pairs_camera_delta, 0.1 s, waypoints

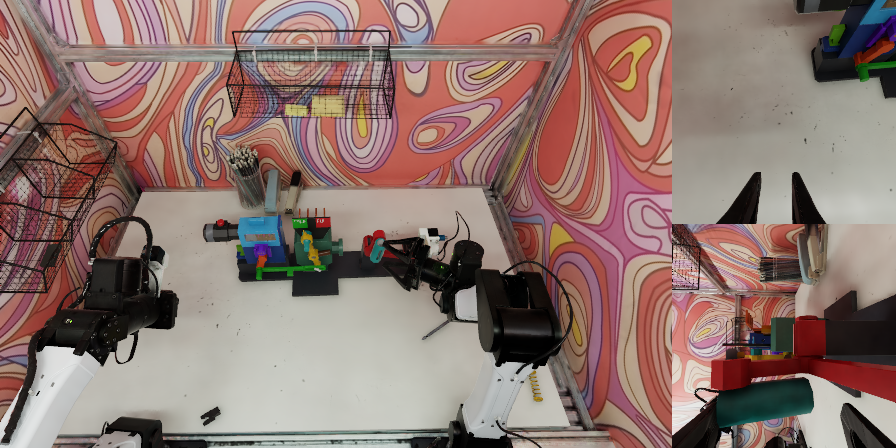R 125 76 912, -88 -31 36, 9 64 76, 85. L -342 159 781, 4 4 100, 100 6 -4, 22. Camera 880, 0 -64 -77

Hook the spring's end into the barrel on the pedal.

R: position x=+15 y=+1 z=-17 rotation rx=+1.2 ry=-0.9 rz=-1.1 grip=+1 | L: position x=+0 y=+0 z=+0 rotation rx=-0.1 ry=-0.3 rz=-0.6 grip=+1
